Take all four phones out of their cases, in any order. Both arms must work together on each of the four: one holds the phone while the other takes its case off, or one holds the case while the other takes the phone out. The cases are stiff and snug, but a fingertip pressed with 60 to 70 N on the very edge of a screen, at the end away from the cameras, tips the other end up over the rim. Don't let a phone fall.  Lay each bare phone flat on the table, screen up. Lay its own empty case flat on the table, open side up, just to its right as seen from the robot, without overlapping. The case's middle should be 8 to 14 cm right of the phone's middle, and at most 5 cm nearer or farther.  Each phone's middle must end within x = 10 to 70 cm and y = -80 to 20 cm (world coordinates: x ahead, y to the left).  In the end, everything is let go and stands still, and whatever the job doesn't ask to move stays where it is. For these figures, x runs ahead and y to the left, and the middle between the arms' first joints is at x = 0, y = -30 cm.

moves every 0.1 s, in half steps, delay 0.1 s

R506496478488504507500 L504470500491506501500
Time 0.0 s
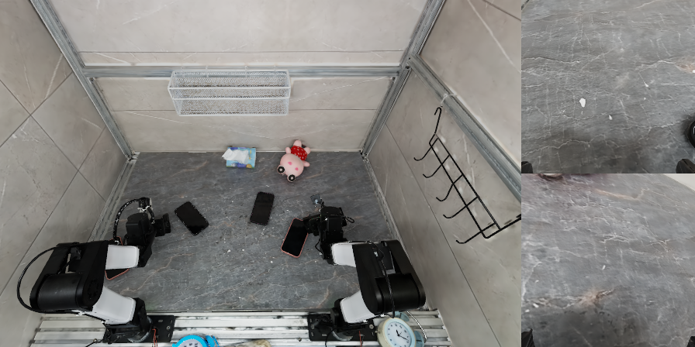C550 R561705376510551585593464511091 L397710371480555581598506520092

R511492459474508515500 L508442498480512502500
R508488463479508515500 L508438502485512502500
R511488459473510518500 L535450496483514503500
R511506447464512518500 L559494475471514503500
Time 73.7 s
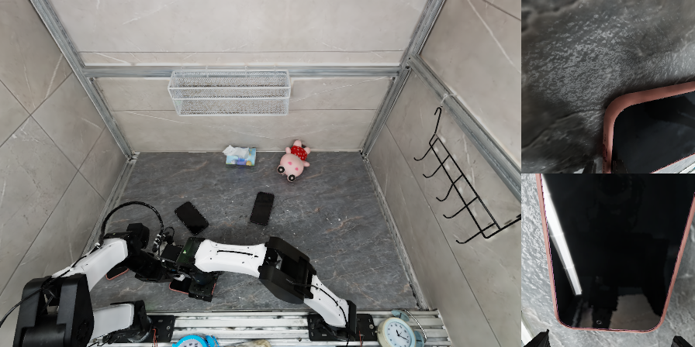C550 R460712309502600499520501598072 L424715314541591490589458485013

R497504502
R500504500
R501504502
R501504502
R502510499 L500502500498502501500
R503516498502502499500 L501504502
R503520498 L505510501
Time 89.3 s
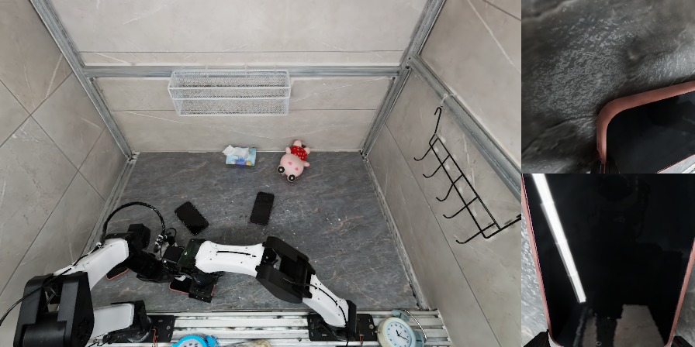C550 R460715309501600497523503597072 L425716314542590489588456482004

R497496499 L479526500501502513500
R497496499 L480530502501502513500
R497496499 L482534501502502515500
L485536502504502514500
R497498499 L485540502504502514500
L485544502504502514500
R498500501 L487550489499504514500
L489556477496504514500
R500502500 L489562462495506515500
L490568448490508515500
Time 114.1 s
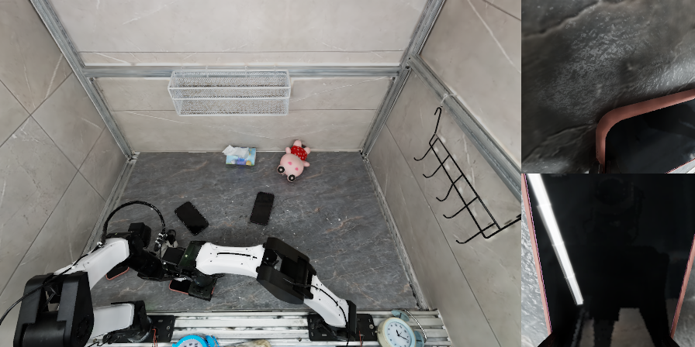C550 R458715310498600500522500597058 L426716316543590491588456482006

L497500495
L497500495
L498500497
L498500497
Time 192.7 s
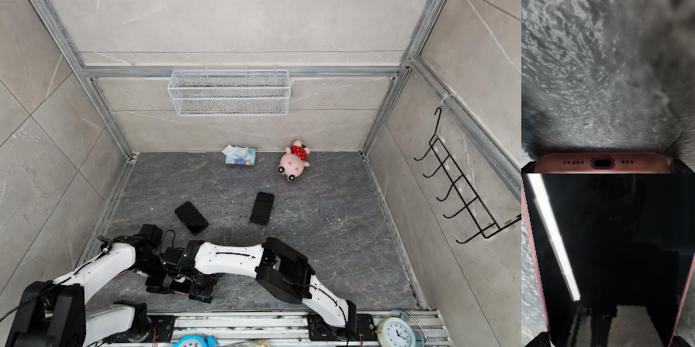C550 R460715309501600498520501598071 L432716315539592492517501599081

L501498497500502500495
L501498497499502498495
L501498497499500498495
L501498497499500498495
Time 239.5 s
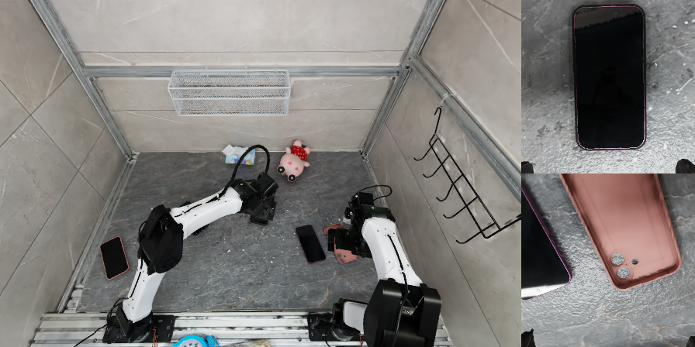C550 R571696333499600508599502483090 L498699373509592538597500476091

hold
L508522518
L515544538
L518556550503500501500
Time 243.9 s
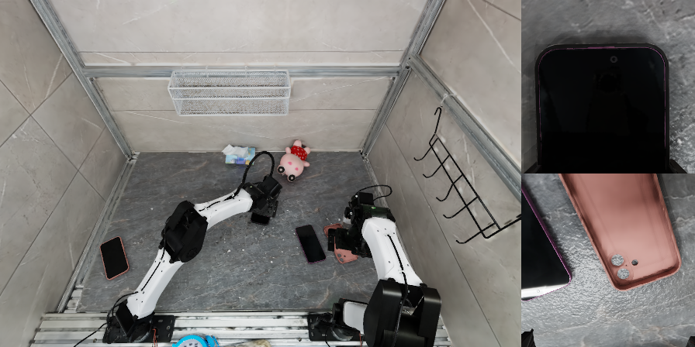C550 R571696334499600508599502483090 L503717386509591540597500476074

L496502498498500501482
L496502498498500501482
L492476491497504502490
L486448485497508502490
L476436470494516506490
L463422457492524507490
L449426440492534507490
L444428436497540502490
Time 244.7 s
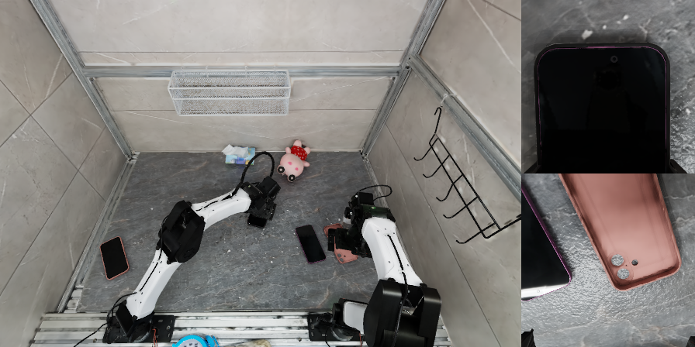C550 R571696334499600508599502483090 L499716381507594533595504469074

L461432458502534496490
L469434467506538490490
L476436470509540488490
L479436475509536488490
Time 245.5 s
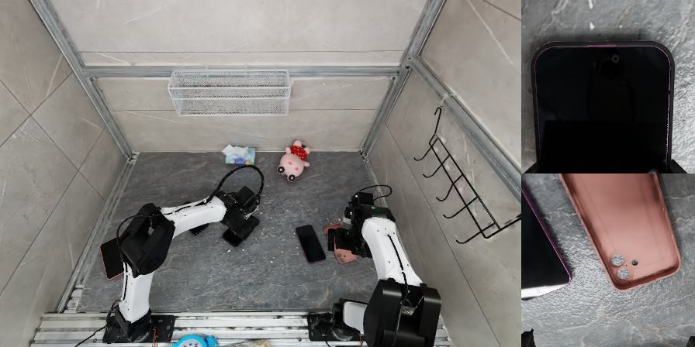C550 R571696334499600508599502483090 L480715360509598517578503438074

L480440474514542480490
L487442482514538480490
L486440480516540479490
L484442477516542479490
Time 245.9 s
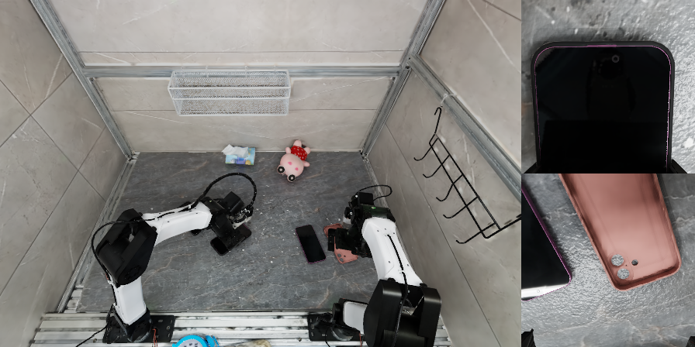C550 R571696334499600508599502483090 L472714351513599511566499425074

L488448479516538479490
L483448475516540479490
L481452472515542478490
L486454476513538479490
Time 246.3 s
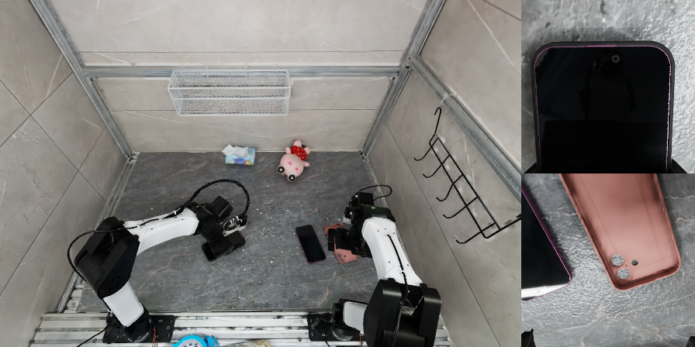C550 R571696334499600508599502483090 L464712342517598506550496414074

L484456472515540478490
L481458467515544478490
L483462471513538479490
L481462467513540479490
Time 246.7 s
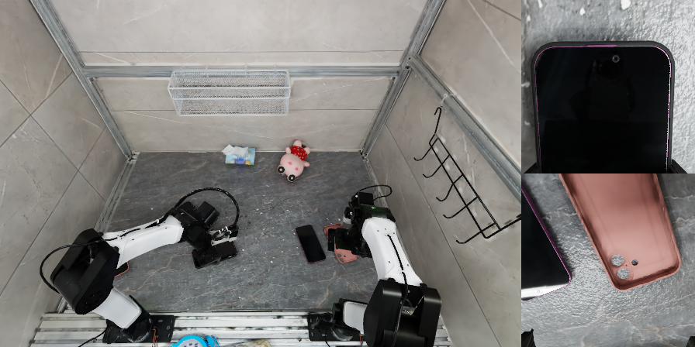C550 R571696334499600508599502483090 L457711334522598501534493406074

L478464462512544477490
L482468464510540478490
L476468459510542478490
L475470454511546475490
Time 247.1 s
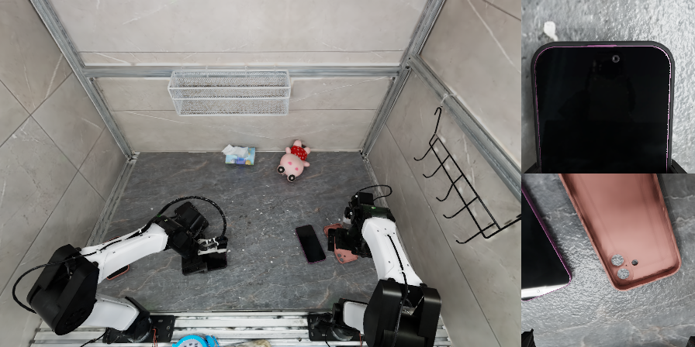C550 R571696334499600508599502483090 L451710327526596497518492402074

L481472460512540477490
L477474453510542478490
L479474457511542475490
L481478460509538476490
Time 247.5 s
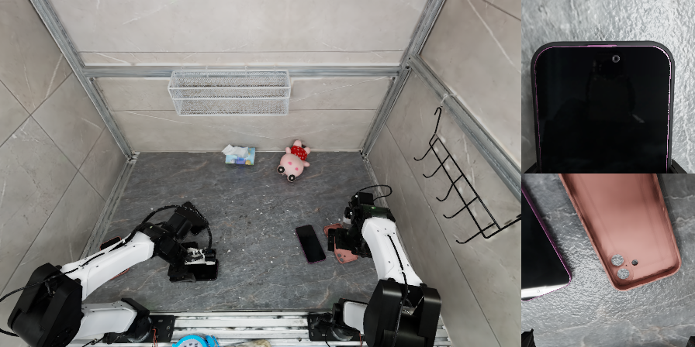C550 R571696334499600508599502483090 L445710321530595493502492400074

L489486465508534479490
L497494471509530481490
L504494484508522482490
L510498497509514483490
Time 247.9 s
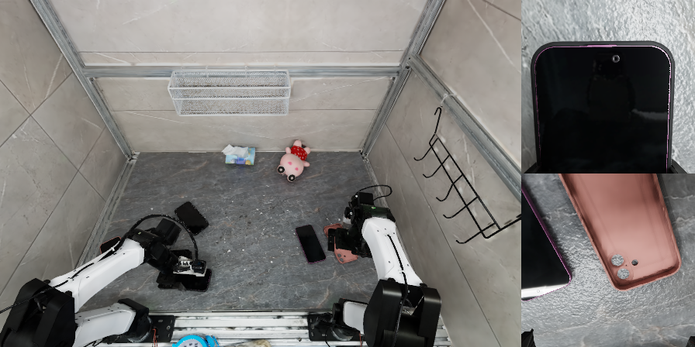C550 R571696334499600508599502483090 L439711314533594488487492401074

L517500506509508483490
L518506508510506485490
L519500512510502485490
L519498517510502485490
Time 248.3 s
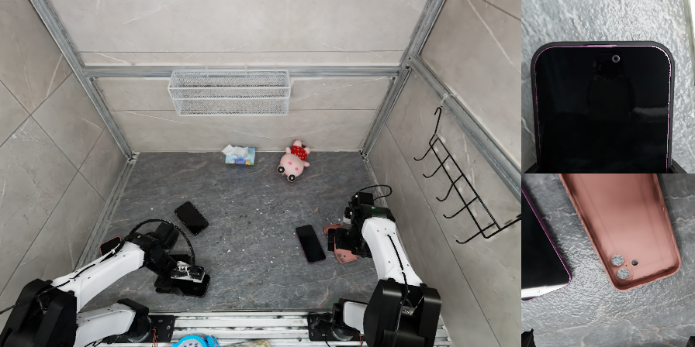C550 R571696334499600508599502483090 L439714312533593487484492402074

L521496520510502485490
L520500518510502485490
L521502516510500485490
L520500514510500485490
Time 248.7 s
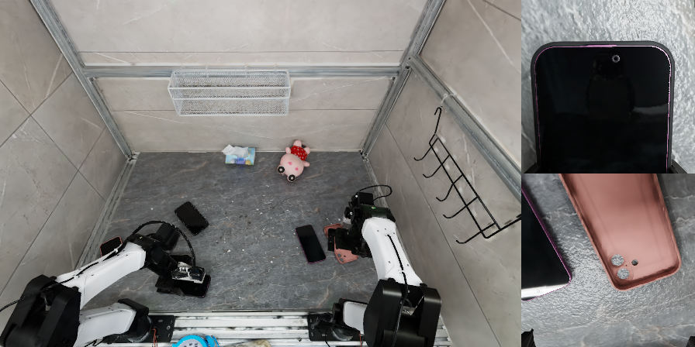C550 R571696334499600508599502483090 L439716313533593487483493402074

L519494517510500485490
L520492514508500486490
L520492514508500486490
L520492514508500486490
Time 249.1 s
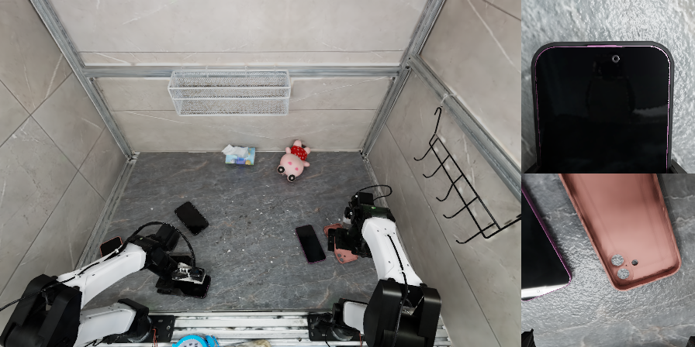C550 R571696334499600508599502483090 L439717312534593488483493402074

L520492514508500486490
L518492515506500487490
L518490515506500487490
L518490515506500487490
L517492513507502489490
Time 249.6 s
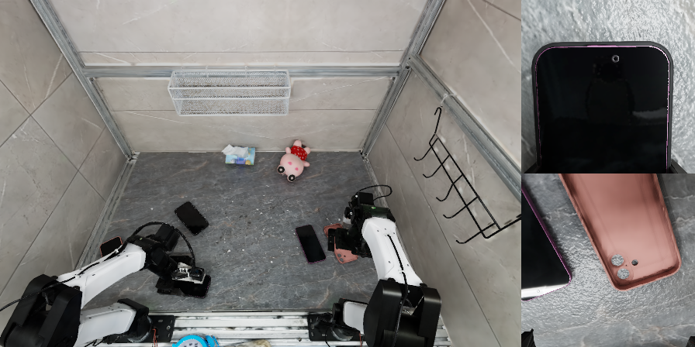C550 R571696334499600508599502483090 L439717313534593488484493402074

L517492513507502489490
L517492513507502489490
L517492513507502489519
L516492512507502489519
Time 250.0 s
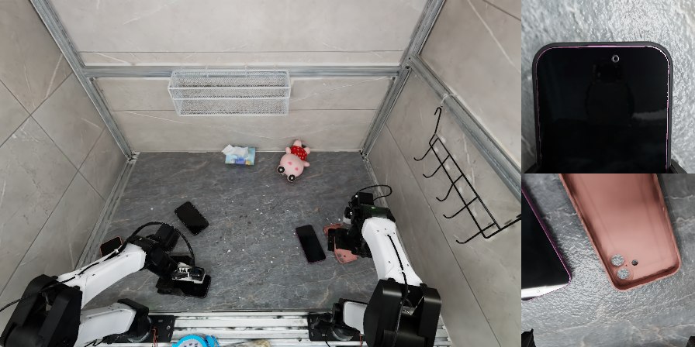C550 R571696334499600508599502483090 L439717313536593488484494401077

L513490511507502491515
L501494502
L496498498
L495498499
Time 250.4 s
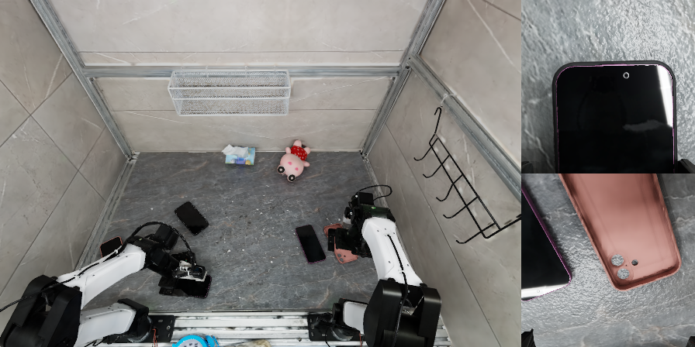C550 R571696334499600508599502483090 L442716315541591491483498401091

R471504494499488498494 L491488496497500506500
R442506488498478497494 L487474494495498507500
R424510482498472497500 L486464492494500510500
R422512474498474497500 L484460493494498510500
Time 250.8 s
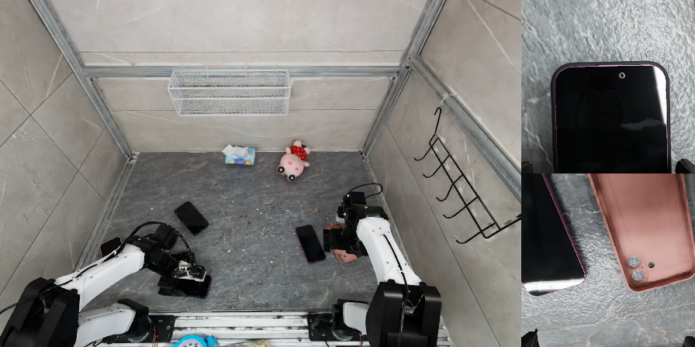C550 R563696334499600508600502497085 L442713314541591491483497402091

R426514472497476495500 L481462491491496512500
R427514473497478495500 L477468488490494515500
R427514473497478495500 L473474490487486514500
R428516475497480495500 L471482494486478513500
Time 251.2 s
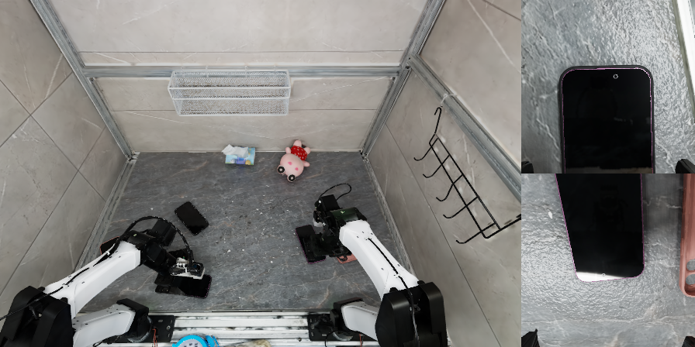C550 R551697331499600507599500514085 L441708314540591489483495402091

R431518478497480495500 L470486497484472512500
R431520480497480495500 L471490498484468512500
R427516482498478497500 L475490501483466510500
R426512488501478497500 L475492501483464510500
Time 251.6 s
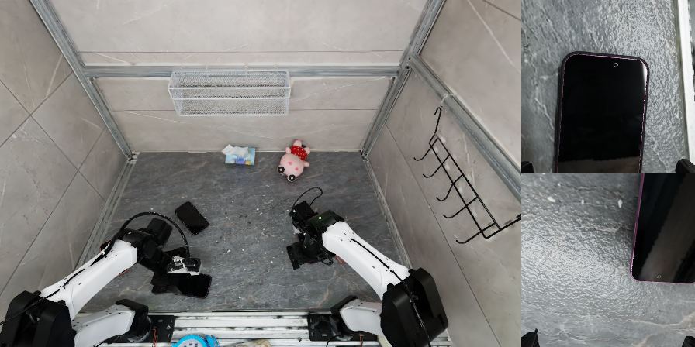C550 R537700326500600504594499534085 L438707313539591488497488401091

R421508491502478499500 L476494502482462508460
R418506495503478498500 L476496502482462508460
R420506494503478498500 L478496501483462507460
R419506492502476499500 L479498500482462506461
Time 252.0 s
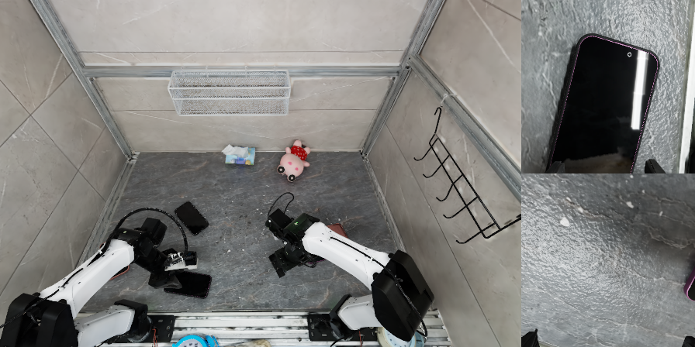C550 R525701323500600503588498548085 L435706313540591488512482402048

R419506492502476499500 L478500499480462505470
R421506491502476499500 L480500498480462505489
R420508489502474499500 L481502495479464503500
R419508487502472499500 L484502493476462502500
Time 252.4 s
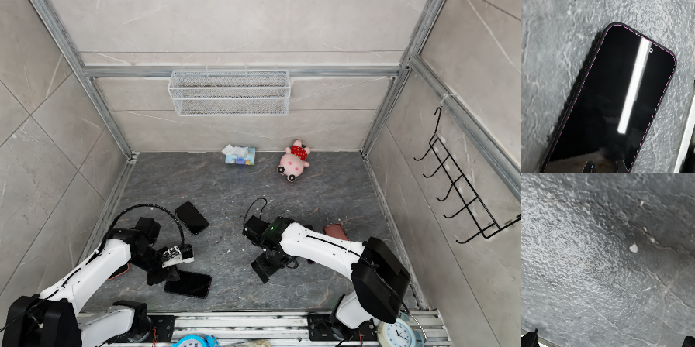C550 R509703320501600502577498563085 L432706315541591491531477408014

R420508489500472500500 L483504491476464502500
R420508489500470500500 L483504491473464502500
R419510487499468498500 L482504490473462502500
R421510484499466498500 L484504488475464501500
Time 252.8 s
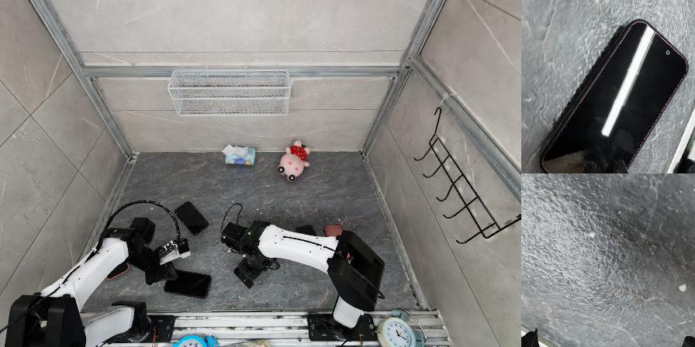C550 R497704319501600502568498573085 L430707315542590491545471416014

R420510482499466498500 L485504490475464501500
R423510480498464497500 L484504488473462502500
R425510483496466498500 L486506487473464502500
R426512481495466496500 L483506487472462500500
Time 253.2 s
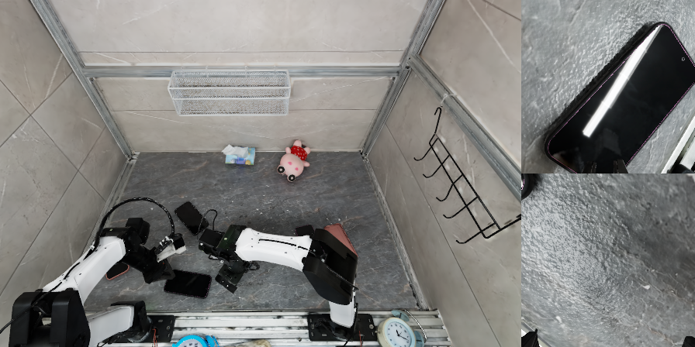C550 R480706316498600503551498586085 L427707316544590491560464429014

R430514479494464494500 L483506487470460501500
R444514479496470493500 L485506486472464500500
R455518478496472493500 L485504486469462499500
R463520480496474493500 L483504487469458499500
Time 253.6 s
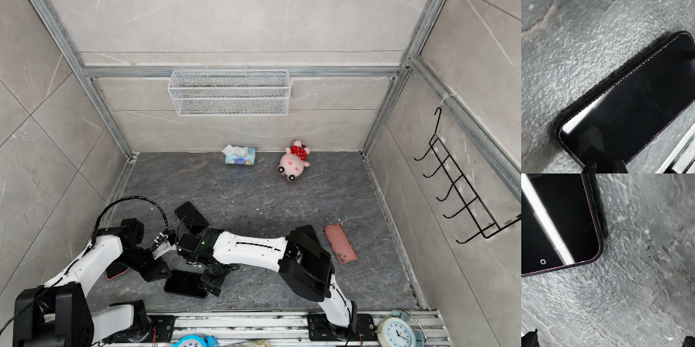C550 R468708314498600503537498593085 L424708316545589492571458444014

R477516484496482493500 L487504486472466500500
R478518485495484496500 L487506486472466500500
R482518485495484496500 L489508485472468500500
R477518488495486496500 L487510486472466500500
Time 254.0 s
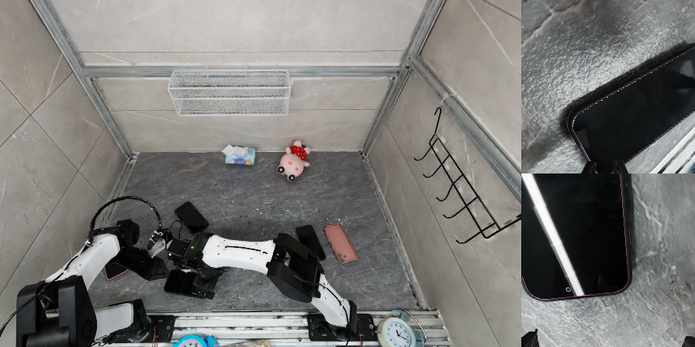C550 R462710313499600502528498596085 L422709316547588492579454461014

R484516488495488496500 L492506486478476499500
R488514488497490495500 L493510488480478498500
R495512487497492495500 L495512487481482499500
R490512487497492495500 L495514487481482499500
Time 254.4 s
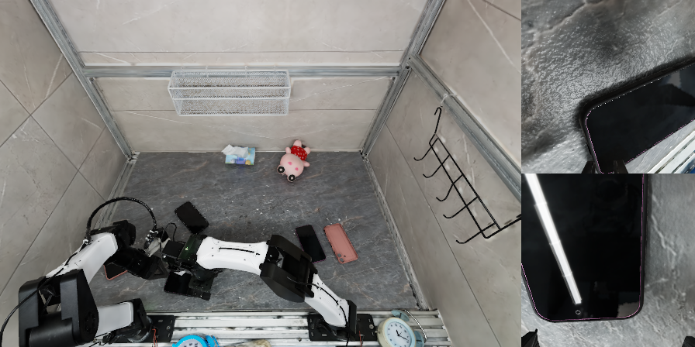C550 R459711312499600502523499597085 L421710316549587492583451473014

R490514487497492495500 L495516487481482499500
R491516489497492495500 L493516488481480499500
R492516491497492495500 L493516488481480499500
R497514490497494495500 L495512487484484500500
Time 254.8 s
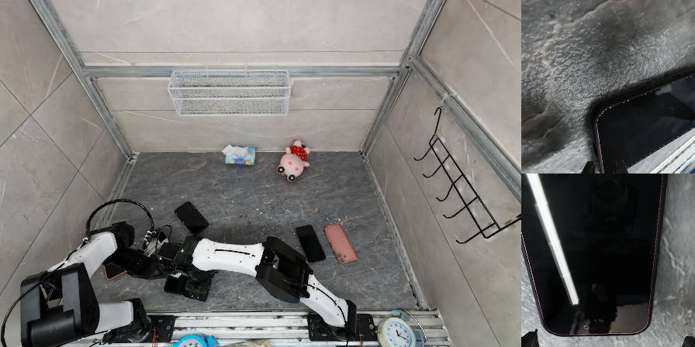C550 R456712312499600501520499598085 L420711316549586491584450480014

R499510491497496495500 L497510488487490501500
R504508491497498495500 L499506487488494500500
R507506491497498495500 L501506486488496500500
R507508491497498495500 L501506486488496500500
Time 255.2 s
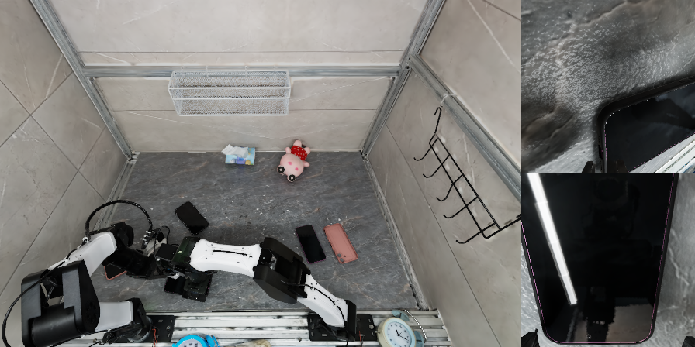C550 R455713312499600501518499598085 L419712316550586492585450484014

R508508493497498495500 L501506486488496500500
R506508494 L501504486490498499500
R504504495 L500502488493498500500
L499500491
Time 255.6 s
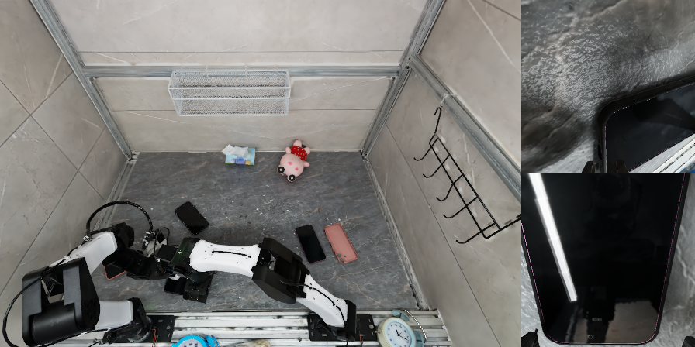C550 R456714311501600500518499598085 L420713316550586490585449487014

L499500491
L499500494
L500500496
hold
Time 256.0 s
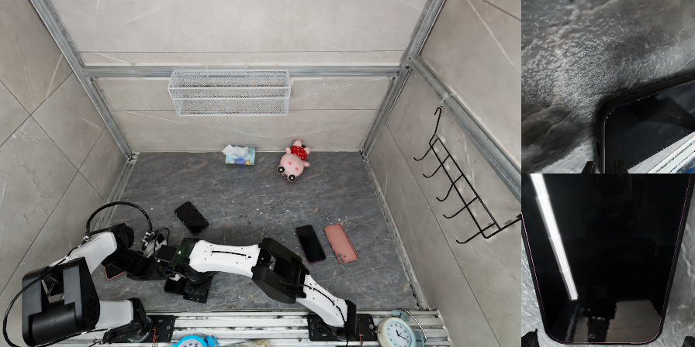C550 R456714311501600500517500598085 L420713315551586489585448488014

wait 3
R500500496499498503500 L500506496
R502500492 L500510493501500502500
R502500492 L500510493
R505500493499496503487 L499512498506498503500
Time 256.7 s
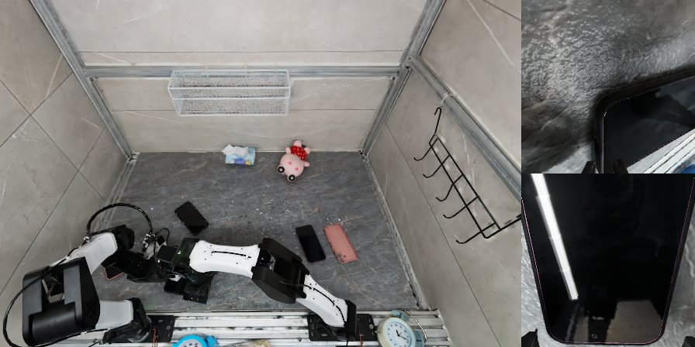C550 R457714310502600499517500599085 L420714312551585487584447490014

R502498496499498503487 L498512504509498504500
R503498498499498503493 L497510506509498504500
R502494499 L495506512509498504500
R502494499 L495502515509498504500
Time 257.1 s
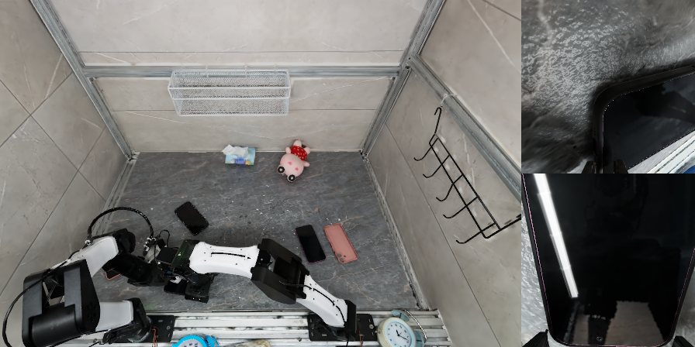C550 R457715309502600499516501599073 L421715311551585487585448490014

R503494501 L495502512508498502500
R503494501 L495502512508498502500
R501492502 L495502512508500502500
R498488501 L497500511505500501500
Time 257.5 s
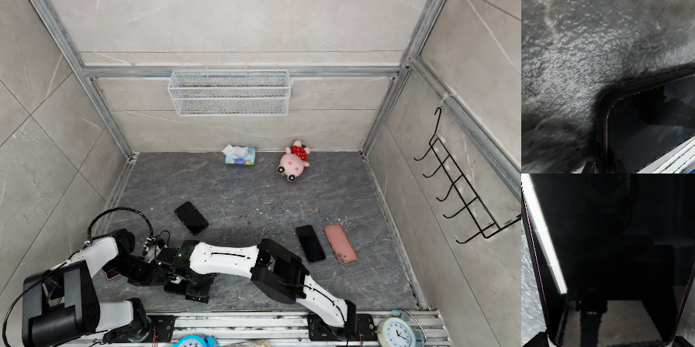C550 R457716309502600499515501599073 L421715312551586489585448490014

R500488500 L498500508
R500490500 L498500504
R500492500
R498494501
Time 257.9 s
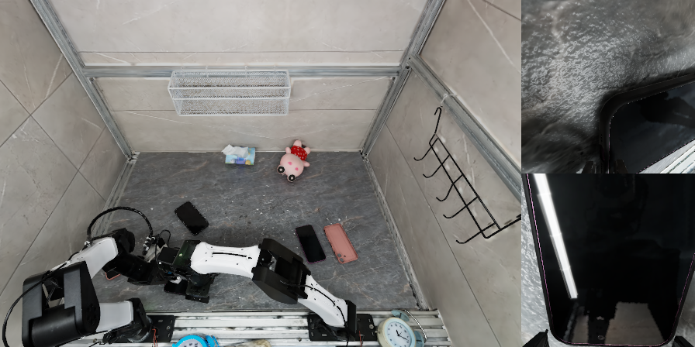C550 R457715309501600499515501599073 L420715312550586490585449489014

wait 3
R499500503 L502498503
R498500504 L504498507
L506504506
L509508507
L510512506
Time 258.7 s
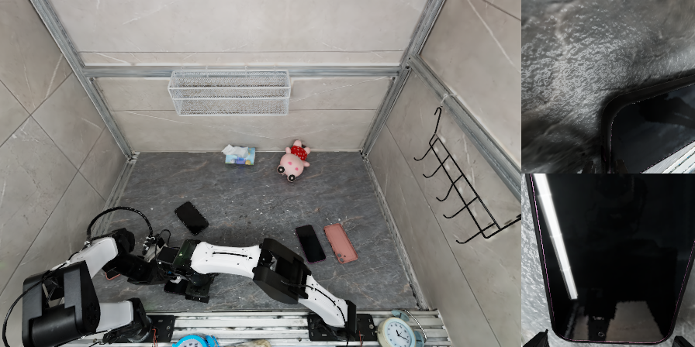C550 R457714309501600499515501599073 L420716313550586491586449489014

L510512501
L508510498
L509506495
L509504495
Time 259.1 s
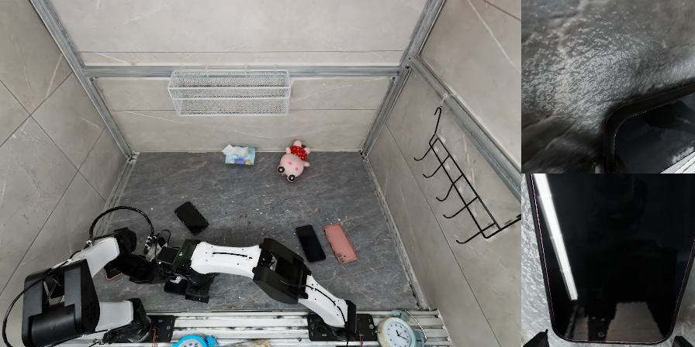C550 R457714309500600499515501599073 L420717314549587491586450489014

L509504495
L509504495
L507504496
L507504496
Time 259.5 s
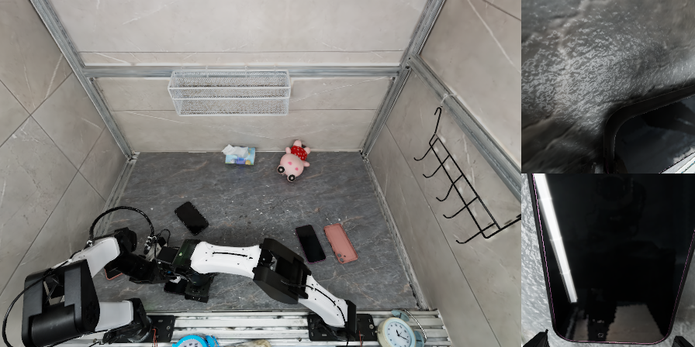C550 R456714309500600499515501599073 L421717314549587491586450489014

L507502496
L502496496
R501502502 L498490497
L498488497
L502488496
L506488494
L509494495
L510498494
L513504495
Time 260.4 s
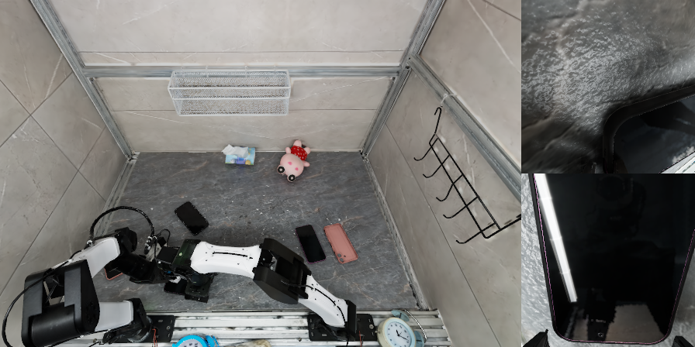C550 R456714309500600499515501599073 L421717314549587491586450489014

L511504496
L509504495
L509504495
L509504495
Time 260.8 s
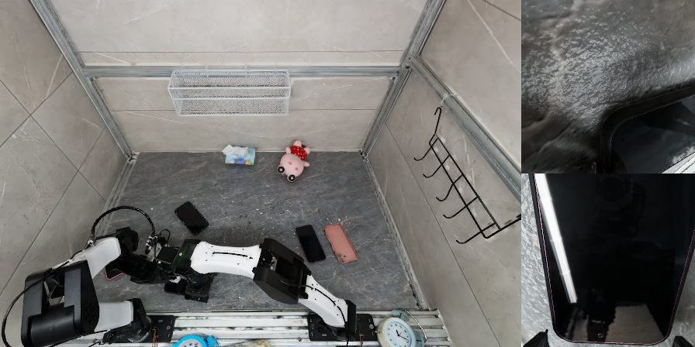C550 R456714309500600499515501599073 L421717314549587491586450490014

L509504495
L507502496
L509504495
L507502496
L509502495
L507502496
R501512502 L509504495
R501520502 L507502496
R503520501 L507502496
R504520500 L507502496
R509520499 L504510491500502500500
R511520498 L500516488499504503500
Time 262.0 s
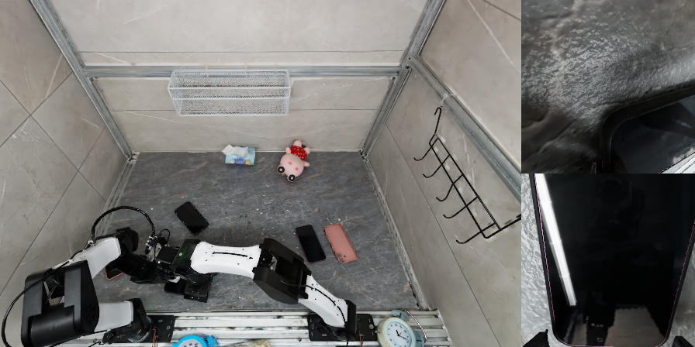C550 R455714310498600499515501599073 L421717314549587491586450490014

R512520497 L498522485499504505500
R512520497 L498522485497504506500
R511516498 L496526481495504507500
R504510500 L494530478493506509500
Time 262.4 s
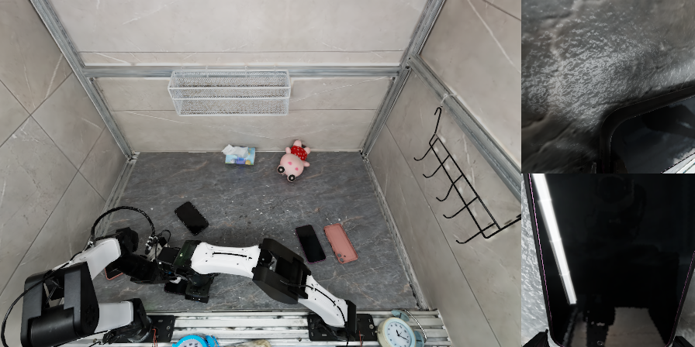C550 R456715309499600499515501599073 L421717314549587492586451489014

R504510500 L490536476493506511500
R504508500 L489540474492506514500
R504508500 L487536478494506513500
R504508500 L488534479496506514500
R504508500 L489534481495506512500
R504508500 L489534481495506512500
R504508500 L488534479495506512500
R504508500 L489534481495508512500
R504508500 L489534481495508512500
R504508500 L489534481495506512500
R504500500 L489534481495506512500
R504492500 L489534481495506512500
R504492500 L489534481495508512500
R503492501 L489534481495508512500
R501492502 L489534481495506512500
R501492502 L489534481495506512500
R501492502 L489534481495506512500
R501492502 L489534481495506512500
R501492502 L489534481495508512500
R501492502 L489534481495506512500
R501492502 L489534481495506512500
R501492502 L489534481495508512500
R501488502 L489534481495508512500
R501484502 L489534481495506512500
R501484502 L489534481495506512500
R501484502 L489534481495506512500
R501486502 L489534481495506512500
R501486502 L489534481495508512500
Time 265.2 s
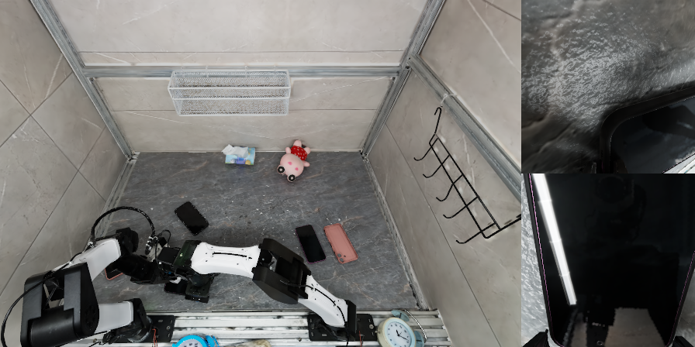C550 R456715309500600499515501599073 L421717314549587492586451490014

R501486502 L489534481495508512500
R498486501 L489534481495506512500
R494488501 L489534481495506512500
R491488501 L489534481495508512500
